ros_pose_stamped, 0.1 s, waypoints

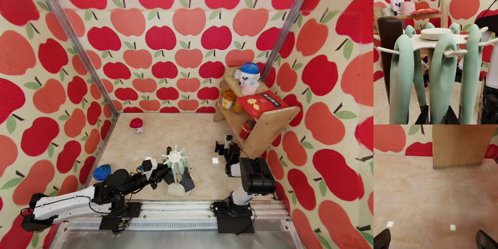R 379 -307 99, 95 3 -32, 3 -100 -2, 91. L 111 27 329, 45 -89 -1, -89 -45 -3, 19. Camera -129 -48 903, 64 -1 -77, -1 -100 0
right_pose: {position: {x: 0.3795, y: -0.3067, z: 0.0986}, orientation: {x: -0.812, y: -0.007, z: -0.583, w: 0.014}}
right_gripper: {position: 0.0912}
left_pose: {position: {x: 0.1113, y: 0.0272, z: 0.3286}, orientation: {x: 0.599, y: -0.382, z: 0.604, w: 0.361}}
left_gripper: {position: 0.0194}

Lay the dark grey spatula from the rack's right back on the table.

right_pose: {position: {x: 0.3795, y: -0.3067, z: 0.0987}, orientation: {x: -0.812, y: -0.007, z: -0.584, w: 0.014}}
left_pose: {position: {x: 0.1133, y: 0.0252, z: 0.3306}, orientation: {x: 0.615, y: -0.355, z: 0.627, w: 0.321}}
left_gripper: {position: 0.0185}
